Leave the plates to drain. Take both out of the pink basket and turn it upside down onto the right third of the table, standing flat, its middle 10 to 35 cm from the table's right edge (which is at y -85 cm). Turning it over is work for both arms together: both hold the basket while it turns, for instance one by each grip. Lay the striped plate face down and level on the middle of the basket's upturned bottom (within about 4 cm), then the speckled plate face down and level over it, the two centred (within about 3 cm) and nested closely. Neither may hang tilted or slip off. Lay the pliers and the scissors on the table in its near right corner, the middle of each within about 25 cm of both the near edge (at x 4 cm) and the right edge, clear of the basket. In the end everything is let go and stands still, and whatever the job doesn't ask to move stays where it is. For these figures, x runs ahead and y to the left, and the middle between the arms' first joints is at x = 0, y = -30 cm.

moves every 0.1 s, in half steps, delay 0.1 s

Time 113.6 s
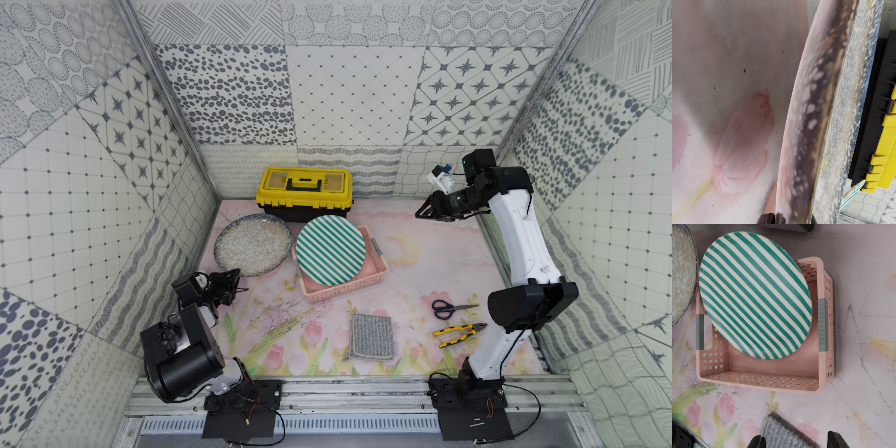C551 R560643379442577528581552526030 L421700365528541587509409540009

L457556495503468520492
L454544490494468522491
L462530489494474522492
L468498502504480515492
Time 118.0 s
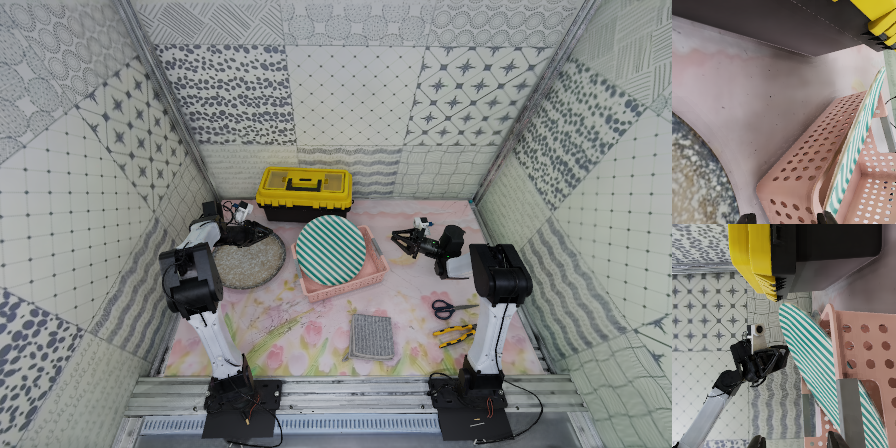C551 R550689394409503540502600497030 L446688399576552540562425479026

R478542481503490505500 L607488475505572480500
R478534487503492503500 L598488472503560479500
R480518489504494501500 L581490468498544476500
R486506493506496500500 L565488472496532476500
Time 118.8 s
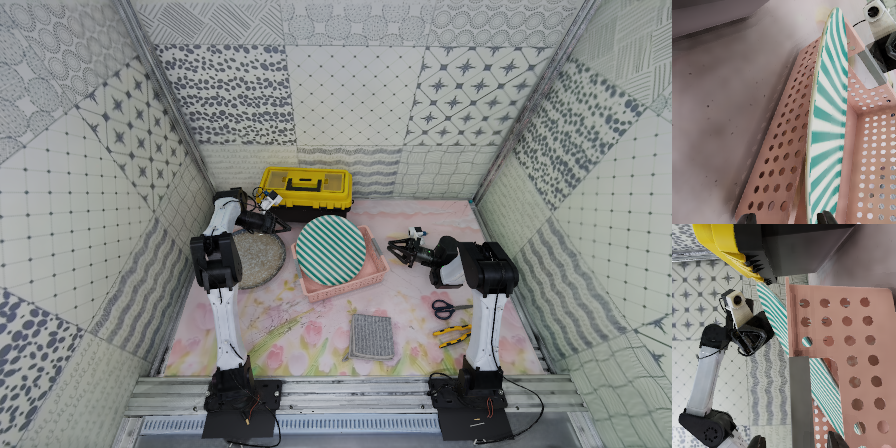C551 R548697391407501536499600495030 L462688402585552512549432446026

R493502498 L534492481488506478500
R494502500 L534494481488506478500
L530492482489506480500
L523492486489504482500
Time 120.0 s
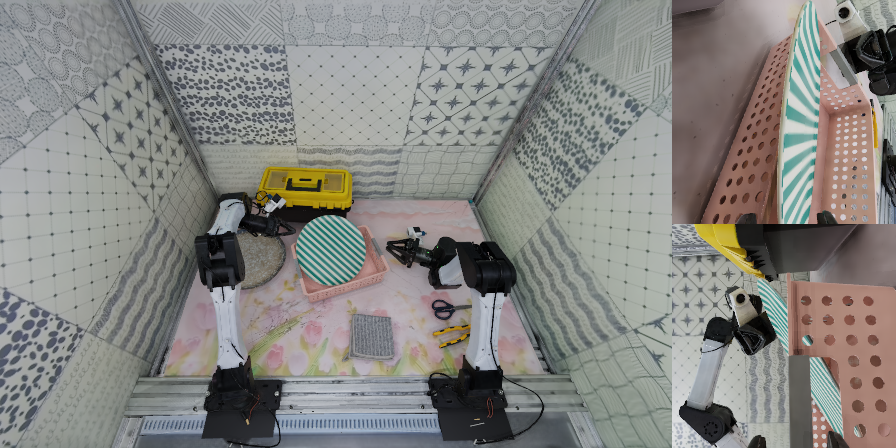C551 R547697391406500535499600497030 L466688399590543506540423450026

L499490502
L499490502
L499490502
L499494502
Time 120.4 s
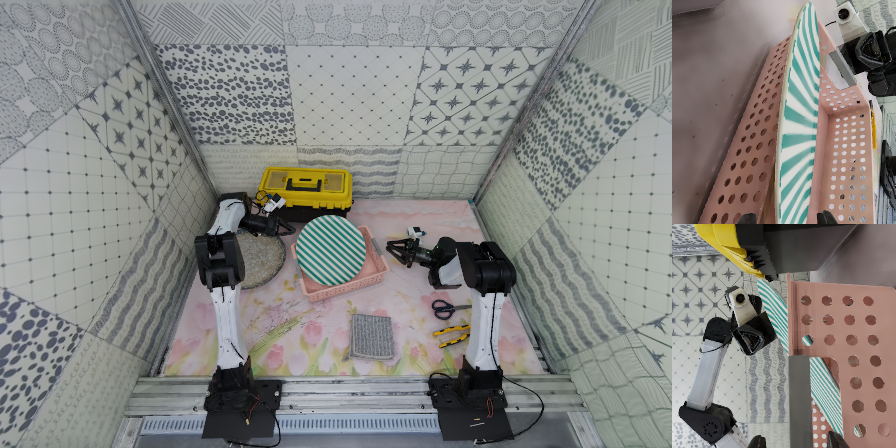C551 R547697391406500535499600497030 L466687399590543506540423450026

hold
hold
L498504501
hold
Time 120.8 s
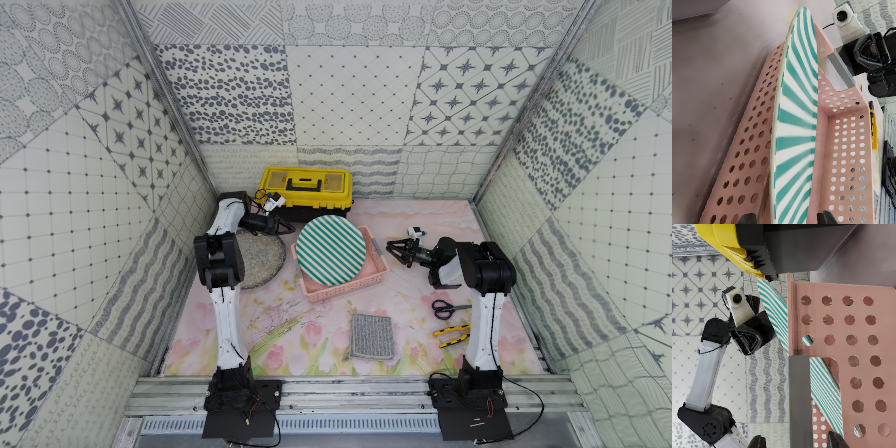C551 R547697391406500535499600497030 L466686400590543507540424449026

R496502501498498501500 L503506503
R492502500 L508508508
R484504502496496501500 L518514514502502501500
R476506502496494501500 L530520519
R467506507496492499500 L541528520
R463506508496490499500 L547534521
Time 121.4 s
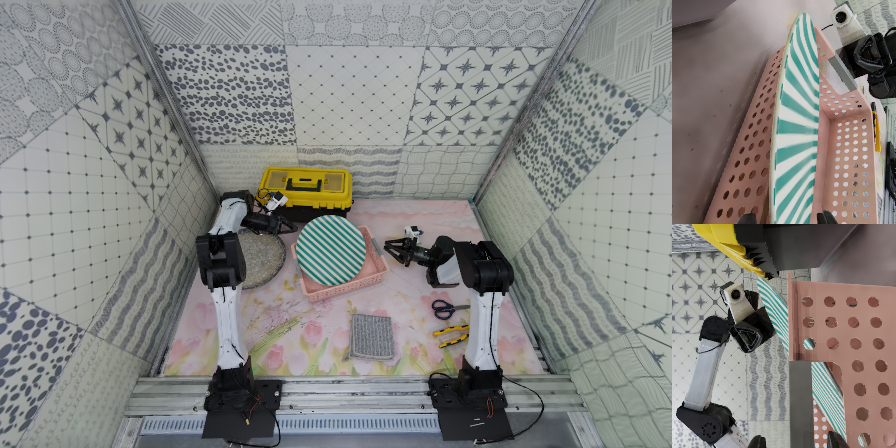C551 R544697392406500533499600497030 L469687401590543507540425447026

R463504508498490499500 L547540514
R463506508498490501500 L546540508
R468508504498492501500 L537530507498500501500
R474506503498494501500 L531514506
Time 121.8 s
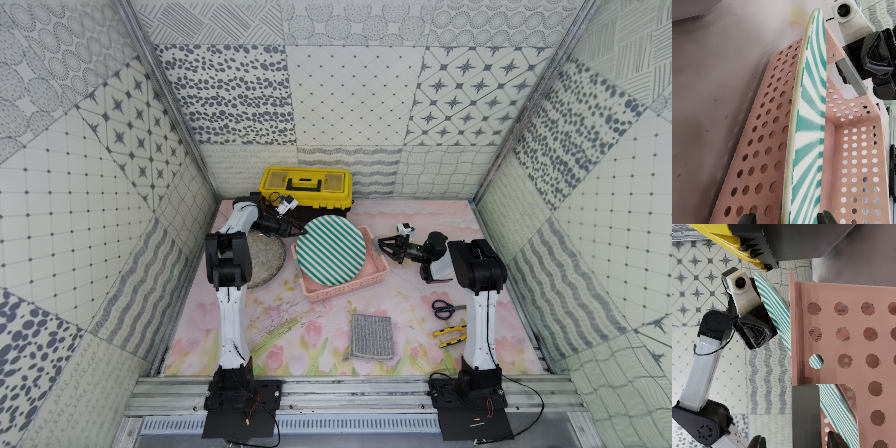C551 R538697394404499528499600497030 L477693402590543505540424449026

R482504501 L522504506
R486500502499496498500 L516506500502500499500
R492502502 L509504502
R496502499 L505502503
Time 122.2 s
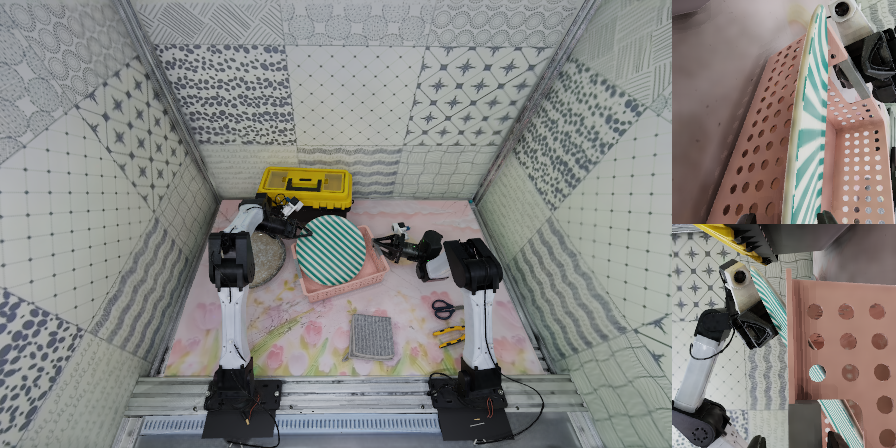C551 R535697394403499526499600497030 L480694401590543505539424449026

hold
hold
R498500499502500499470 L502502501500500500474
R498500499502500499470 L502502501500500500474
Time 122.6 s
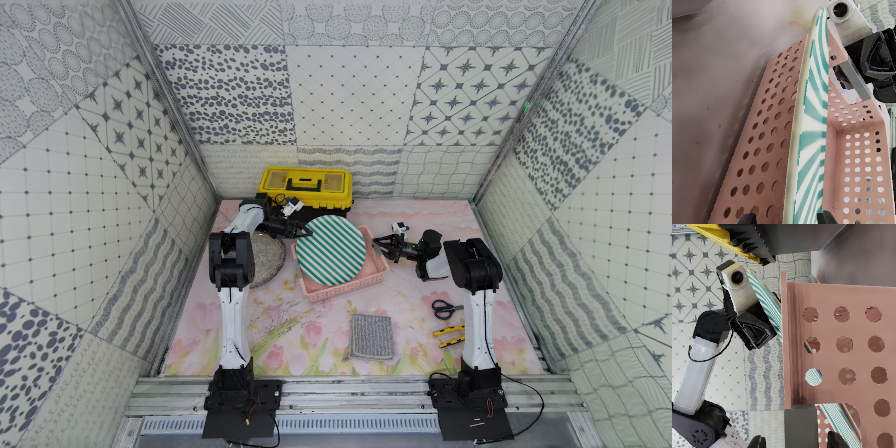C551 R535698394403500526499600496022 L480694402590543505539424449018

R499500498502500499487 L502502499500500500491
R499496496500498500487 L497512505506502507500
R499496496498498501487 L497512505506502507500
R499496496 L497512505506502507500
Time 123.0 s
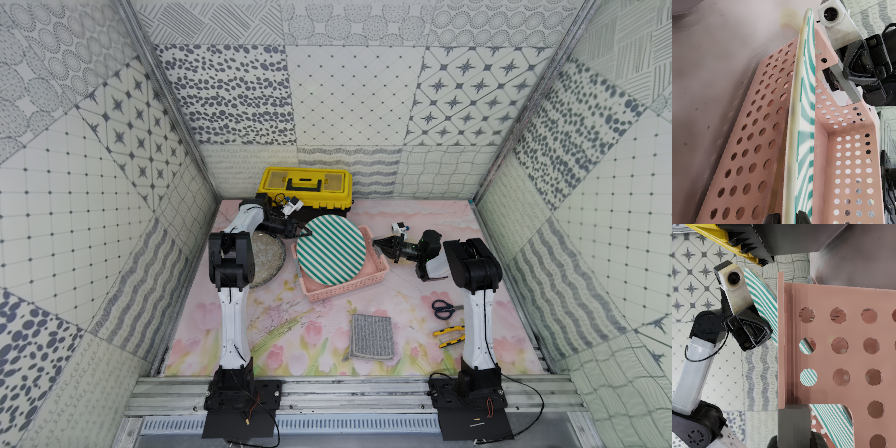C551 R535698394403500526500600497014 L481693401591541504537421451004

R499496496 L497512505506502507497
R499496496 L497510505506502507497
R499496496 L499510504506502507497
R499496498 L499510504505502505497
R499498498 L497510505505502505497
L497510505505502505497
L497510505503500505497
L495512503
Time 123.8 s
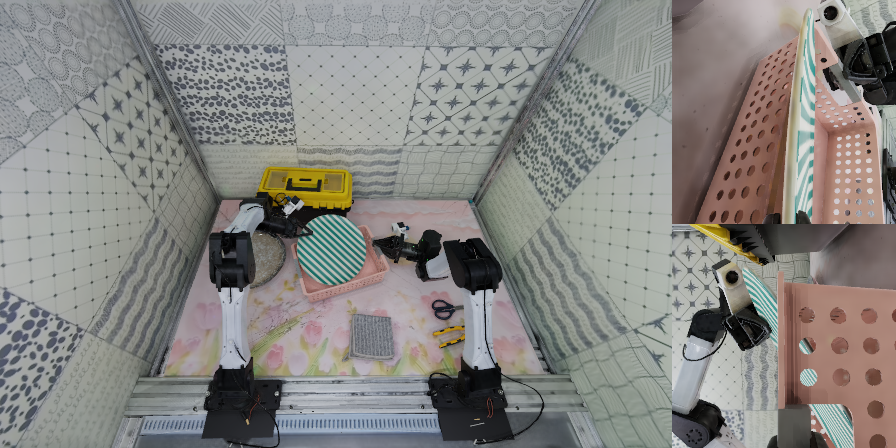C551 R535698394403500526500600498014 L482692401591541504538422450004

L495512503
L495512503
L495512503
L498494501499500498497
L501474496498500494497
L505444495495500491497
L508414492494500487497
L506382498493494481497
L504360501489490474497
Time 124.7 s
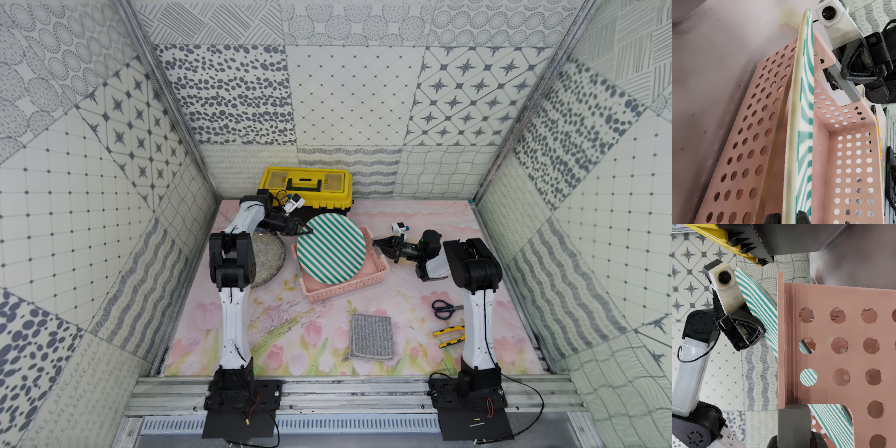C551 R535698394403500526500600497014 L482689402590544504539424448004

L494348500478478464497
L485330498467470455498
L469332475454462444498
R501500502506502500490 L456338458446458436498
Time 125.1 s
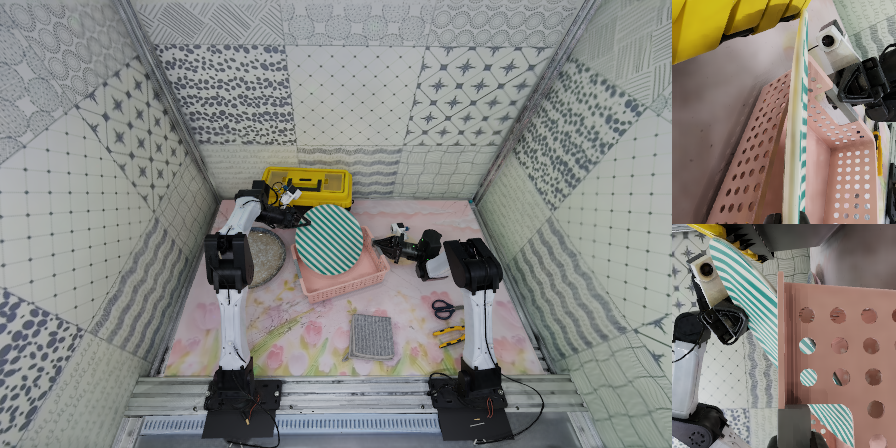C551 R535698394403500524499600494014 L479682406588545513545425452003

R501500504506504500490 L435360443445456434498
R501500504506504500490 L421372438453458432498
R501500504506504500490 L399388434466454436498
R501500504506504500490 L388400429478454442498
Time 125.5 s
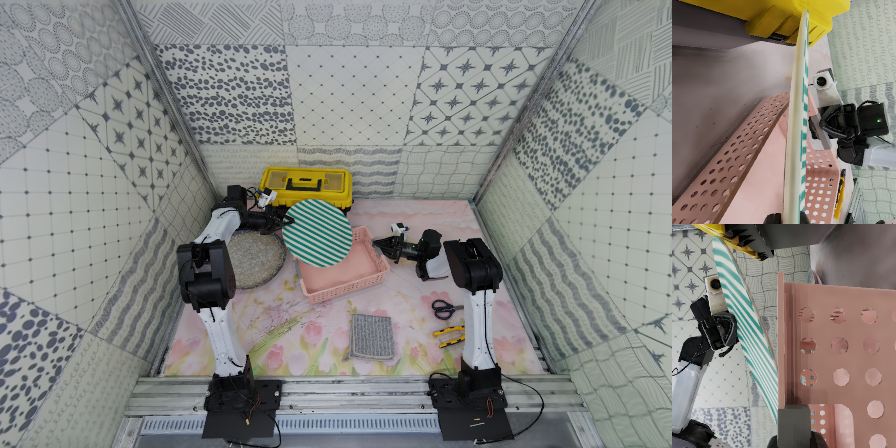C551 R534698393403500524499600494014 L464676400586540533548414481003

R501500504506504500490 L381412418488450447498
R501500504506504498490 L381416412495450452498
R503502503 L394430396500448454498
R503504503 L402438389505448455498
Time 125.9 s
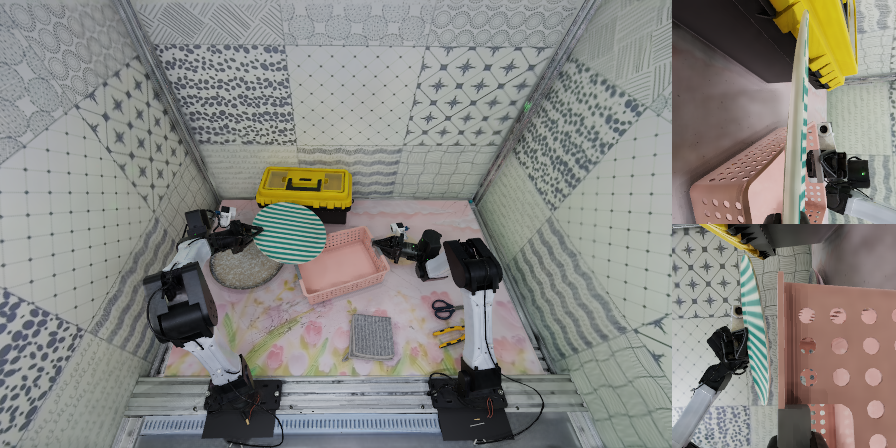C551 R534698393403500524499600495014 L438676390571535561542409504003

R502498506 L418454379510446458498
R502492506498502499490 L427464375514446461498
R501484502495498497490 L439482386521446470498
R499476498493496496490 L445494403525446477498
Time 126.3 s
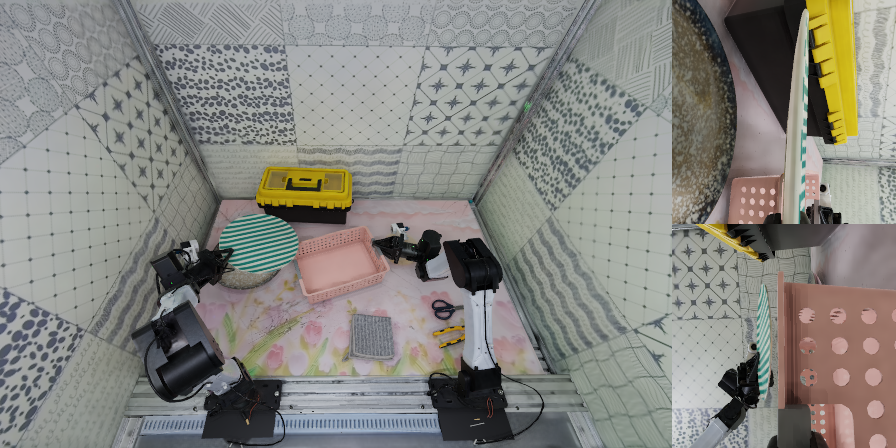C551 R534698393403500525499600496014 L418679370541531586531407519003

R503468495494488491490 L455512433526454487498
R504460491493482489490 L461522455523458494498
R508456485495472491490 L478528479520474497498
R514456482498466492490 L490538492517484495498
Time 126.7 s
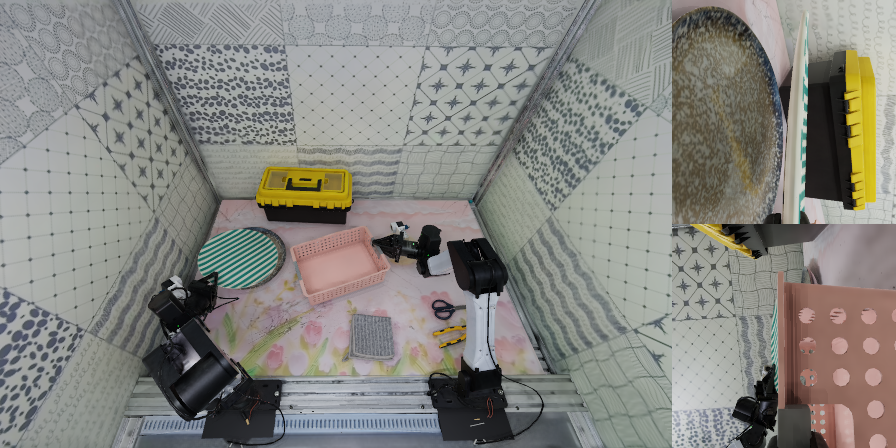C551 R534696393402505521503600492014 L406691357507528596524406526003

R522448480499464498490 L508540498513498488498
R529440478499464504490 L522532498512506482498
R531430477501468510490 L531512500511512480498
R528424474501472512490 L536518497504514476498
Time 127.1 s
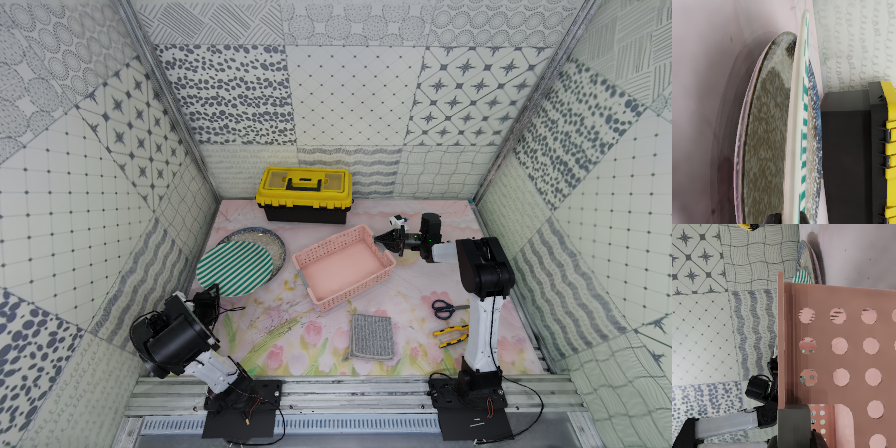C551 R536692393401508509508600494014 L403704355497530595519407530003

R522426475503478512490 L539522492499512473498
R517430479503482512490 L539526490494512470498
R514438482503486512490 L540528487492510471498
R512446484503488510490 L540530487490510470498
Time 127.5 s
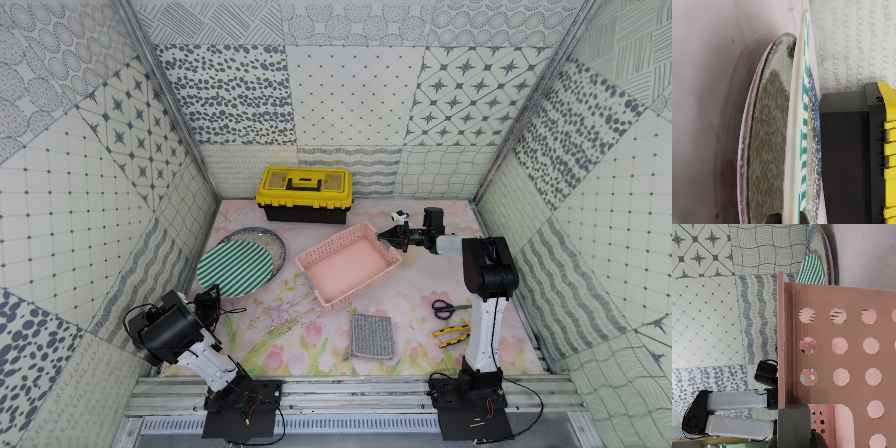C551 R538688393400507503507600496014 L403705355497529596519406529003

R512452484503488510490 L540530487490510470498
R512452484503488510490 L538530488490510470498
R511450487503490510490 L538530486490510470498
R511450487503490510490 L538530486490510470498
